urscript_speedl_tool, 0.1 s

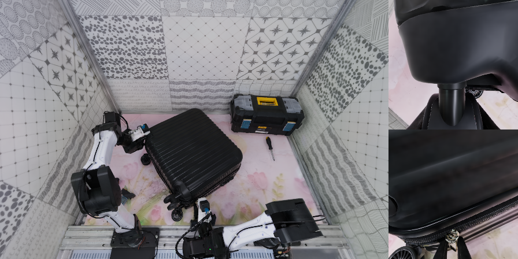R 21 790 212, -28 32 90, 96 15 25, 11. L -274 727 487, 29 88 38, 54 18 -82, 45. Camera 887, 1 78 62, 100 -1 0

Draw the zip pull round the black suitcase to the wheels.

speedl(in_tool([0.004, -0.023, 0.010, -0.05, -0.02, 0.00]), a=5) # right
rq_move(255) # right
speedl(in_tool([0.025, -0.045, 0.023, 0.02, 0.01, 0.30]), a=5) # left
rq_move(255) # left
